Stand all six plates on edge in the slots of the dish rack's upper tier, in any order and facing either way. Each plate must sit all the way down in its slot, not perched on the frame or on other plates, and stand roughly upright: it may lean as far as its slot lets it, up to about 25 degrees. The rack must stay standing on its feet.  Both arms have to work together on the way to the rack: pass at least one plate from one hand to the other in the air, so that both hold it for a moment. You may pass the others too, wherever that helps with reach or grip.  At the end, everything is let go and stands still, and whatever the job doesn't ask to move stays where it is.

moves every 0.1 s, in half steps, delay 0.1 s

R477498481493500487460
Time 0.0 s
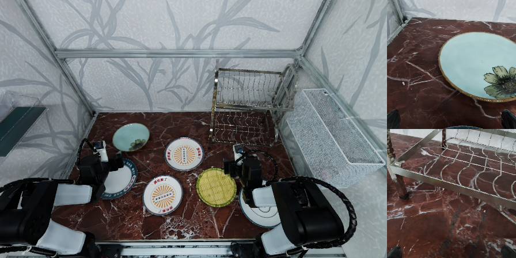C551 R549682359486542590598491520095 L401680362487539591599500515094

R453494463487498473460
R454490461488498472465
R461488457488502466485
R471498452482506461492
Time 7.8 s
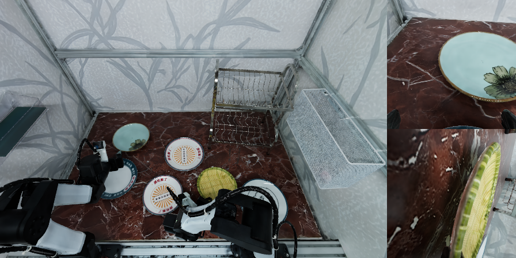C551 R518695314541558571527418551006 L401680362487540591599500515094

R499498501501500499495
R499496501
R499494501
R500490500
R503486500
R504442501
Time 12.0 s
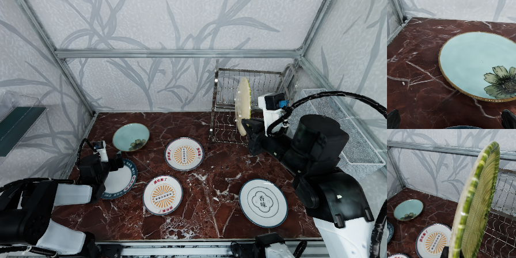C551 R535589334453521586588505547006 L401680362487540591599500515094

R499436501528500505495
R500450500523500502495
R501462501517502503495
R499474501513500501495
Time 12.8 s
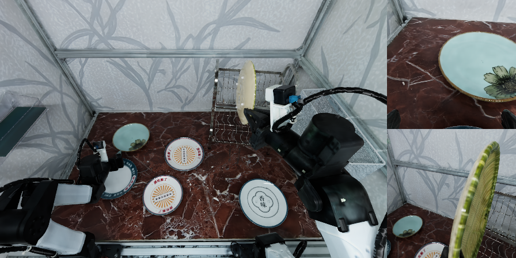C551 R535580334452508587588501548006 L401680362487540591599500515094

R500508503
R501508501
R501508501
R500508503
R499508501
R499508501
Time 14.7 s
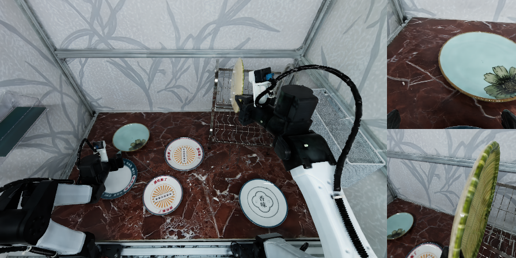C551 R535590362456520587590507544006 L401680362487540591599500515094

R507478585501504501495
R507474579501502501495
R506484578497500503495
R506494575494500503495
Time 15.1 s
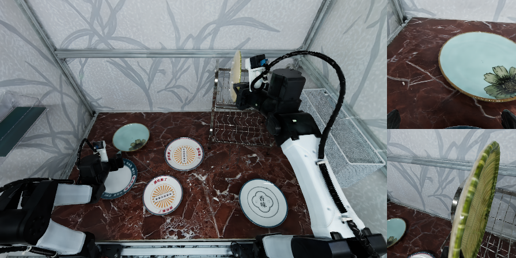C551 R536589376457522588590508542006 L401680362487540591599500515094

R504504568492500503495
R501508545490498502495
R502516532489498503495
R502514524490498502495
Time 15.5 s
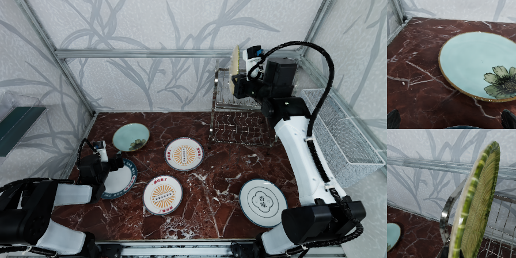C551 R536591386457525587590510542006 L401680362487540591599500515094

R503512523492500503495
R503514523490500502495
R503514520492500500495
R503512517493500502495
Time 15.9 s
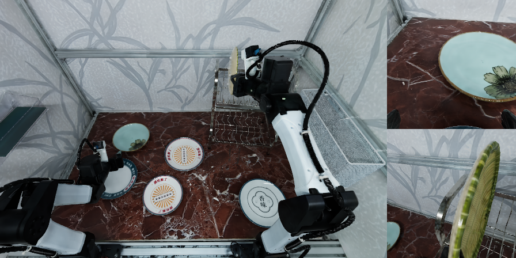C551 R536594390458528586591512541006 L401680362487540591599500515094

R503510514493498502495
R503508514493498502495
R503506514
R502506510
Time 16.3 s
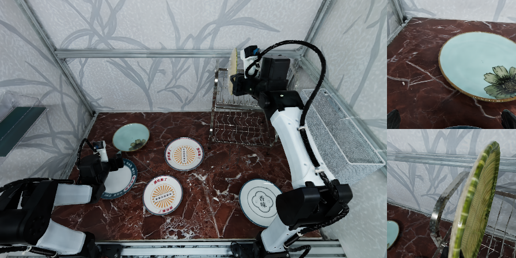C551 R537595393457530585590513541006 L401680362487540591599500515094

R500506506
hold
hold
hold
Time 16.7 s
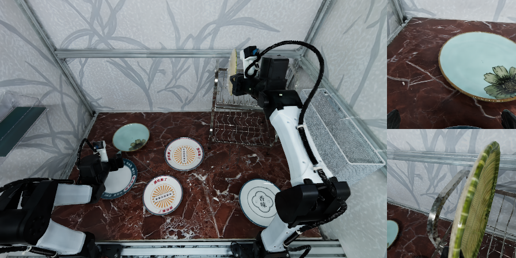C551 R537596393457530585590513541006 L401680362487540591599500515094

hold
hold
hold
hold
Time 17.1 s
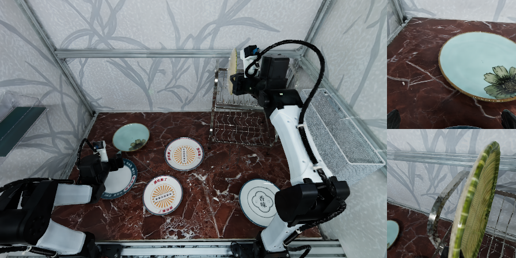C551 R537596394457531585590514541006 L401680362487540591599500515094

hold
hold
hold
hold
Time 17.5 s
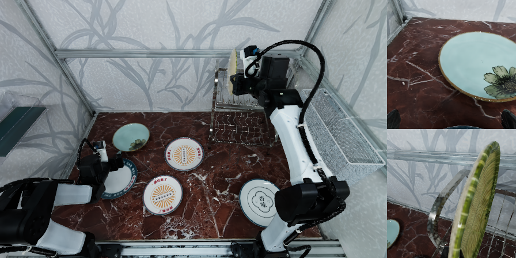C551 R537596393457531585590514541006 L401680362487540591599500515094

hold
R506498503499502501495
R511498505
R514498505499504504495
R510502504
R504502501
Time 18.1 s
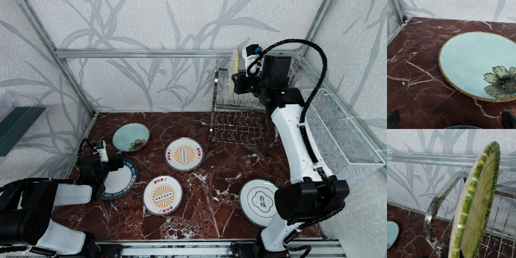C551 R539596394458531585591515539006 L401680362487540591599500515094

hold
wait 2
R497508497501498499495
R496512493
R496518490
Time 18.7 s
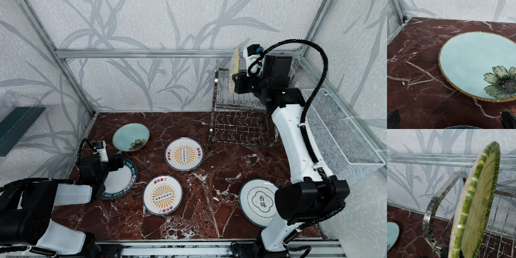C551 R539596394458531585591516539006 L401680362487540591599500515094

R496514487504498499495
R497500486508498497495
R495484485513498498495
R497474483516498498495
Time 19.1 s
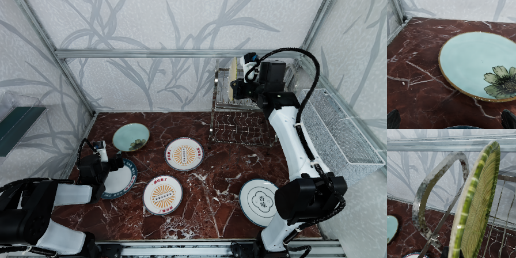C551 R539605395458536583591518538006 L401680362487540591599500515094

R495474482516498498495
R497480483516498498495
R497482483514498497495
R497486483513498498495
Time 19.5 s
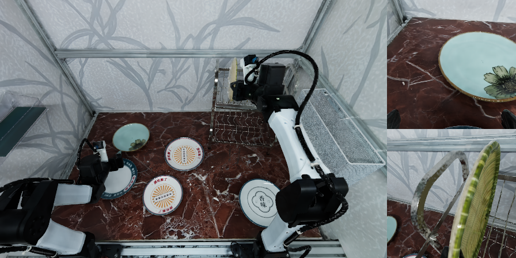C551 R539606395458534584591517539006 L401680362487540591599500515094

R497490486510498498495
R497496486510498498495
R496500487508498500495
R497506486507498498495
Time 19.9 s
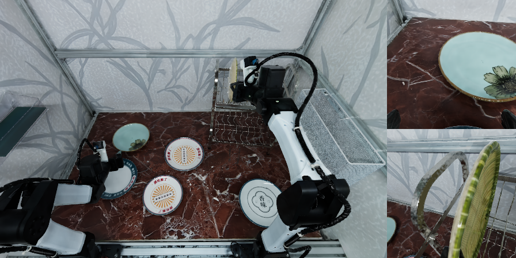C551 R539606394458532585591516539006 L401680362487540591599500515094

R497506489
R497510489
R497516489
R497522489
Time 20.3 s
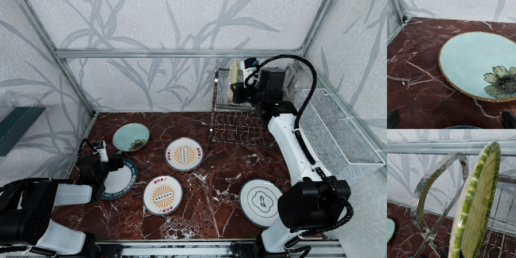C551 R539606394457530585590515540006 L401680362487540591599500515094

R497526492
R500500500500500500495
R500500500
hold
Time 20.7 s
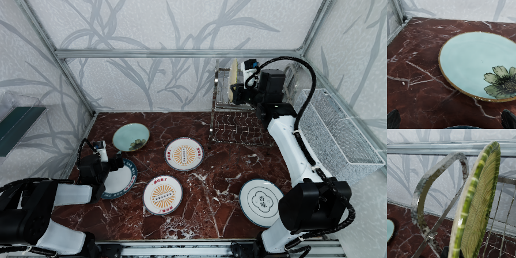C551 R539607394457529586590515540006 L401680362487540591599500515094

hold
hold
R500500500500500500535
R500500500500500500535
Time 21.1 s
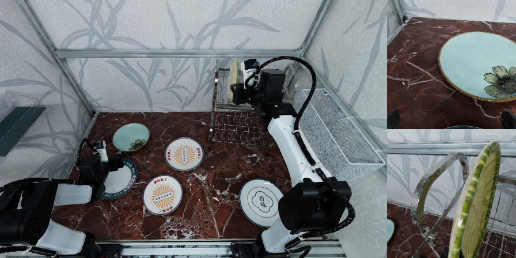C551 R539606394457529586590515540015 L401680362487540591599500515094

R500502500500500500524
R500508500
R500508500
R500508500
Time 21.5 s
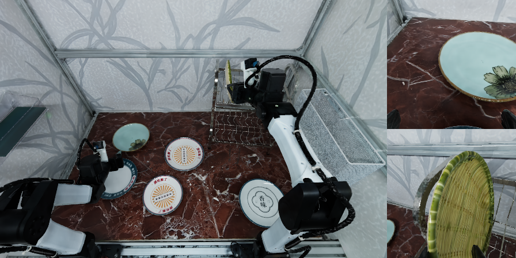C551 R539606394457528586590515540039 L401680362487540591599500515094

R499508499
R497508500
R500502472
R502496441
R506484414500500497500
R504466424
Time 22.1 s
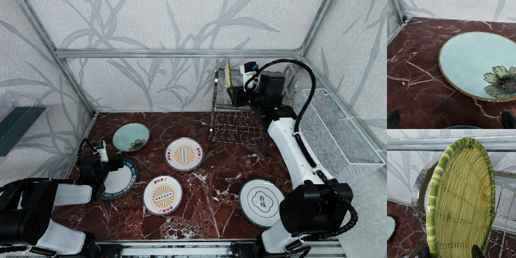C551 R539609389457530585590516540039 L401680362487540591599500515094

R496466429514492486500
R490494438515486473500
R479526438516480463500
R471528435519476457500
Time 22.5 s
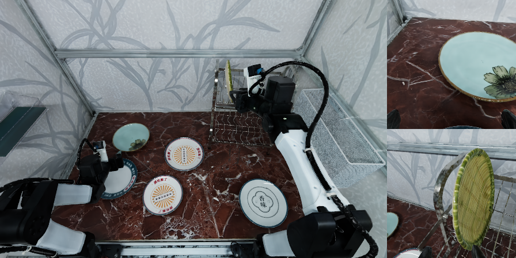C551 R539605380456528585590505544039 L401680362487540591599500515094

R463526434526474456500
R455520434530472454500
R451530441532470453500
R454538450530470451500
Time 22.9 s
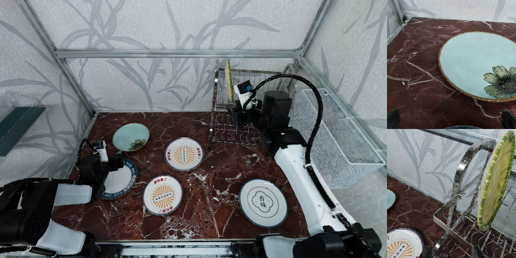C551 R534612370452530582582482554039 L401680362487540591599500515094

R455552460530472451500
R457560464529472453500
R458564468530474454500
R461562474530474454500
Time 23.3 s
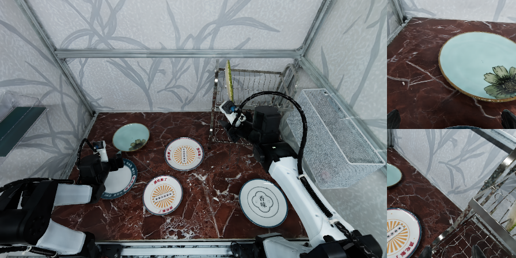C551 R527624364446533578566460563040 L401680362487540591599500515094

R474536481528482466500
R474536483526482467500
R474544483529480467500
R476540482522484471500
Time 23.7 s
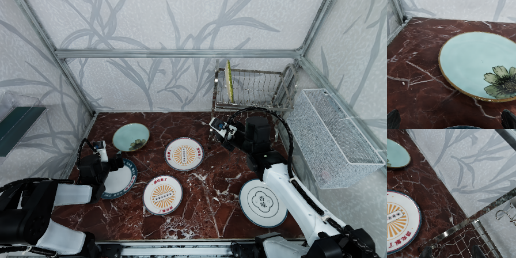C551 R522634362444535575551443564040 L401680362487540591599500515094

R474550481524482470500
R471552484526480467500
R477550486522484471500
R476560485519482469500
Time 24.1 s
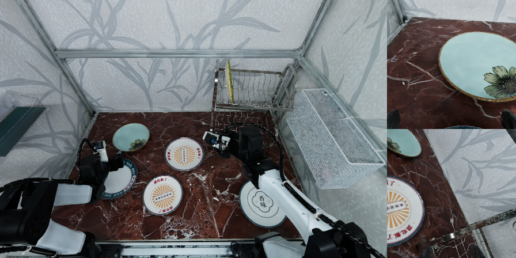C551 R518643358441536572535431563040 L401680362487540591599500515094

R474568486522482466500
R477562486518484470500
R476572485518482467500
R476570485522482466500
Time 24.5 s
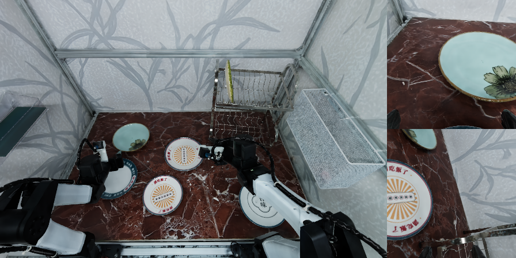C551 R515652356440538570519422559040 L401680362487540591599500515094

R480560486519484471500
R478568482516484469500
R480568483521482467500
R481558485519484471500
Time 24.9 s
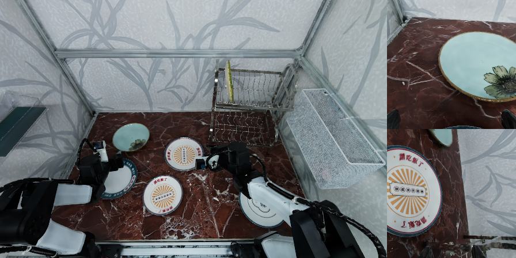C551 R512661354439541568505416554040 L401680362487540591599500515094

R484566482518484470500
R486556486519484471500
R486556486518484473500
R491544489512488479500
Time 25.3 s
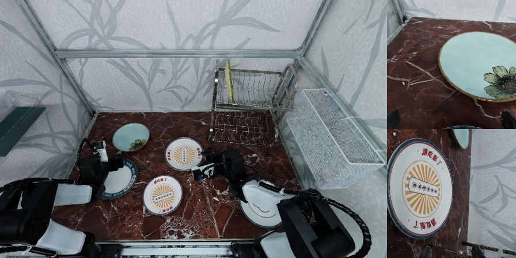C551 R509672351439544566486412546040 L401680362487540591599500515094

R493538490511490480500
R494532492511492483500
R494538489508492483500
R496540487505492483500
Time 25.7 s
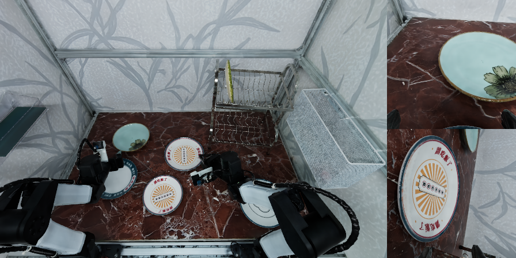C551 R508676351439545566478411540040 L401680362487540591599500515094

R497534489504494484500
R496532490504494487500
R497534489504494487500
R498536487503494486500
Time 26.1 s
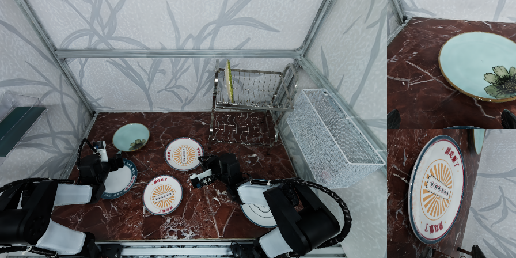C551 R508679350440546566472411537040 L401680362487540591599500515094

R498530487500496489500
R498522490500498492500
R498518490498498493500
R500520489497498494500
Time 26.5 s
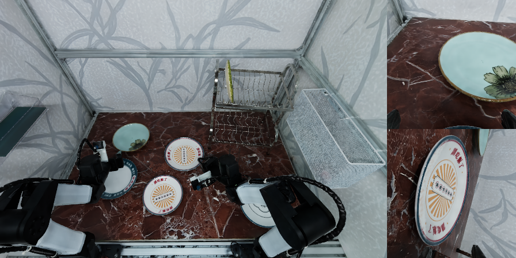C551 R507680350440546566469411534040 L401680362487540591599500515094

R500520489496498496500
R500520489496500496500
R501518490496500496500
R500512494
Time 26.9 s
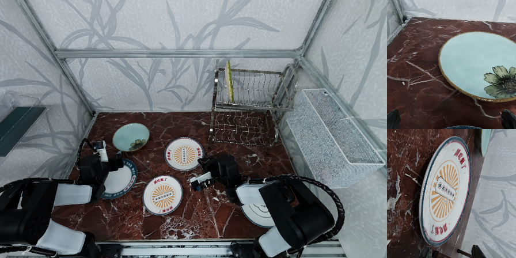C551 R507682349440547565468412535040 L401680362487540591599500515094

R501506499
R501504499
hold
hold
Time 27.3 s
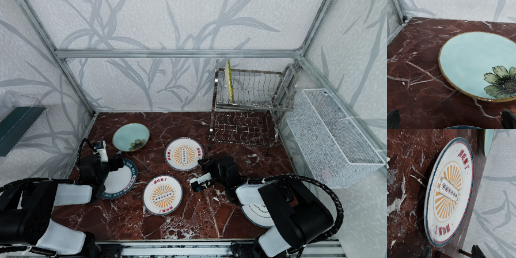C551 R507682349441548565467412535040 L401680362487540591599500515094

hold
R500520500
R501538501497498500500
R503552503
R501548504500498503500
R492530514504498504500
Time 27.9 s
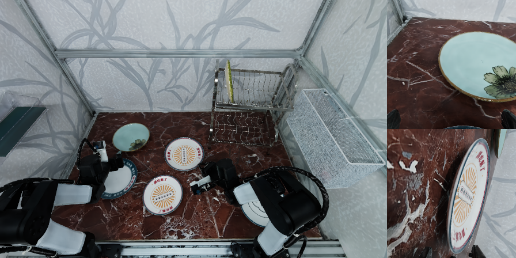C551 R508691348442552562465415539040 L401680362487540591599500515094

R485516521507498507500
R475502532507498507500
R475502534504500504500
R479504527
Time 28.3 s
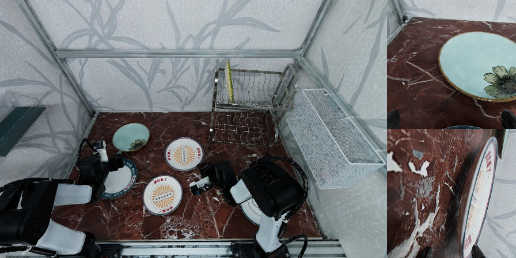C551 R506694351441549564466413536039 L401680362487540591599500515094

R482506522
R486506520
R486506520
R490506516494502500500
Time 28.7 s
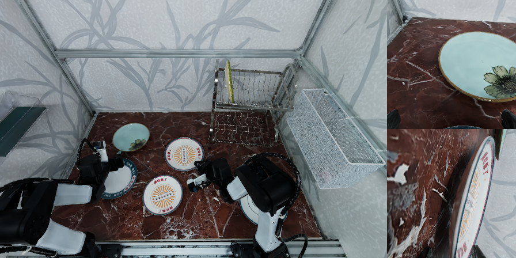C551 R503694354440548564466412534039 L401680362487540591599500515094

R489504514493502502500
R489502517493502502500
R486500517494502503500
R489500514
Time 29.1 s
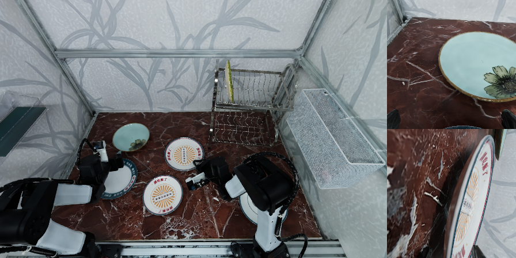C551 R502694356440548564466412535039 L401680362487540591599500515094

R493502510
R496502510
R497500509
R497500509
R497500509
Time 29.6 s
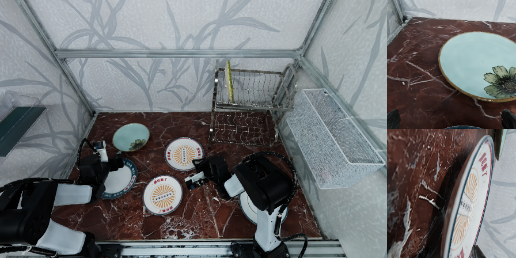C551 R501694356440549564467413535039 L401680362487540591599500515094

R497500506
R499502504
hold
hold
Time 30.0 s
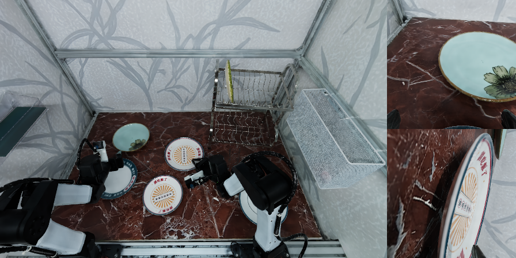C551 R501694357440549563468413537039 L401680362487540591599500515094

hold
hold
R500500500500500497461
R500500500500500497461
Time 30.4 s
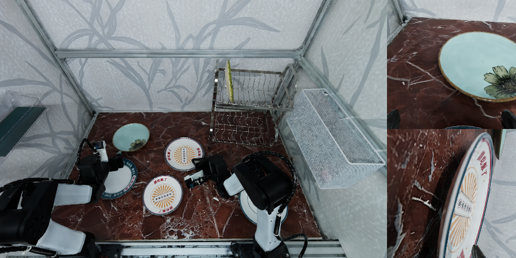C551 R501695357440549563467413537017 L401680362487540591599500515094

R500498500501500499483
R496484507506500503495
R497484506506500503495
R496484507506498503495
R497482506506498503495
R497480506506500503495
R497478506506500503495
R497474506506500503495
R497428506506500503495
R497382506506500503495
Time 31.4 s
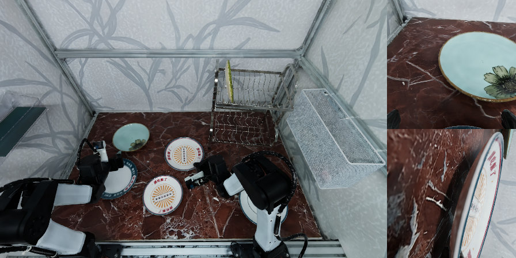C551 R501696356442553562466415540006 L401680362487540591599500515094

R490342499502502513495
R485360507509502517495
R479356502505504524495
R486366483492508531495
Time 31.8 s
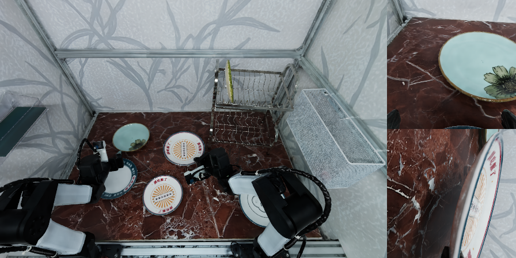C551 R501679356441551563469414541006 L401680362487540591599500515094

R492352465482512538495
R499328458485516547495
R495354476495512540495
R500360472495512543495
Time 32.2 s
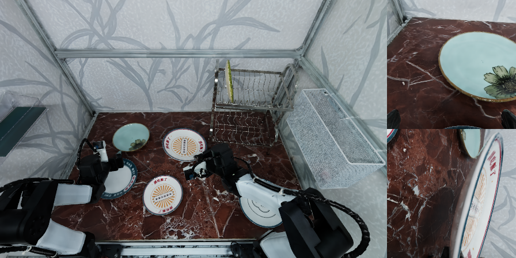C551 R502662349439550562485416553006 L401680362487540591599500515094

R508366463489514543495
R517354447484516548495
R523328447490516554495
R512352467501512545495
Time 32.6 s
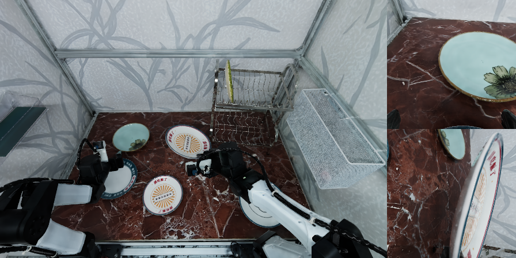C551 R506649342438548563504422563006 L401680362487540591599500515094

R518358467498512545495
R525370463492514545495
R539358454490516551495
R546338453495520554495
